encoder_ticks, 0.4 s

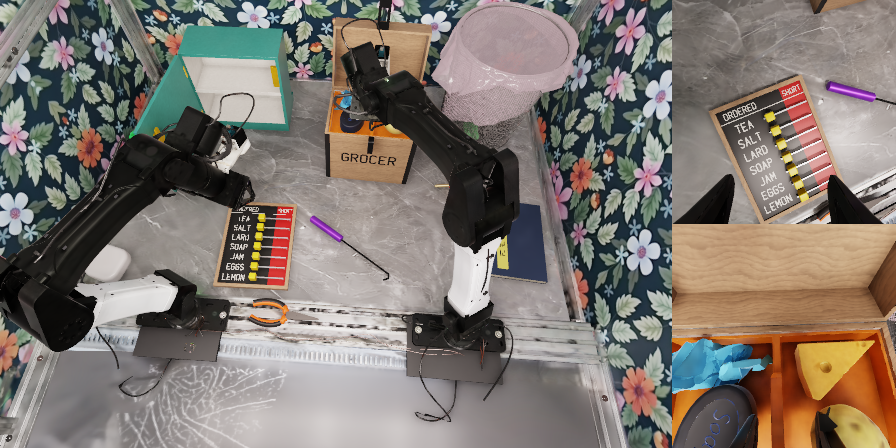R joints 33 109 103 -47 25 30, 454 -96 212, 67 -7 -74, -8 -100 2, 35. L joints -26 61 61 -64 7 -6, 214 184 191, 33 -27 -90, -38 -92 14, 62. Camera -197 -49 878, 46 3 -89, 7 -100 0
2420,3291,3214,1517,2333,2385,35,1753,2746,2742,1322,2125,1975,62

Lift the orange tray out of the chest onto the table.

2415,3301,3206,1541,2313,2365,34,1753,2746,2742,1322,2125,1975,62
